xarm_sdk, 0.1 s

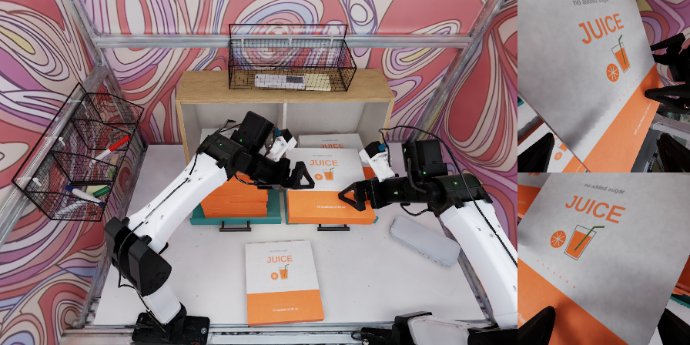R 293 -165 278, 44 54 -72, 51 -81 -30, 92. L 290 -6 301, 12 -75 -65, -42 -63 65, 93. Camera -140 57 870, 63 4 -78, 6 -100 0
right.set_servo_cartesian([292.8, -165.0, 278.4, -157.2, -39.0, 17.5])
right.set_gripper_position(823)
left.set_servo_cartesian([290.4, -6.3, 301.4, 134.8, -23.3, -12.3])
left.set_gripper_position(826)

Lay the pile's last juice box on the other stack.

right.set_servo_cartesian([314.2, -153.8, 306.8, -149.6, -45.0, 20.8])
right.set_gripper_position(821)
left.set_servo_cartesian([322.1, -49.8, 332.9, 128.2, -32.2, -11.6])
left.set_gripper_position(820)
